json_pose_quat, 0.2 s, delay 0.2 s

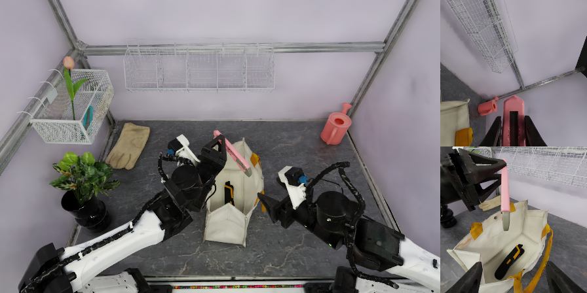R 198 -77 308, 75 61 -27, 63 -78 -1, 69. L 318 54 358, 92 -37 10, -22 -29 93, 25. Camera -115 59 866, 63 -1 -77, -1 -100 0
{"right": {"position": [0.198, -0.077, 0.308], "rotation": [0.206, -0.753, -0.262, -0.567], "gripper": 0.069}, "left": {"position": [0.318, 0.054, 0.358], "rotation": [0.532, 0.612, 0.272, 0.518], "gripper": 0.025}}

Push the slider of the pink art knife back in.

{"right": {"position": [0.202, -0.158, 0.348], "rotation": [0.141, -0.777, -0.172, -0.589], "gripper": 0.070}, "left": {"position": [0.373, 0.164, 0.418], "rotation": [0.384, 0.658, 0.235, 0.604], "gripper": 0.000}}
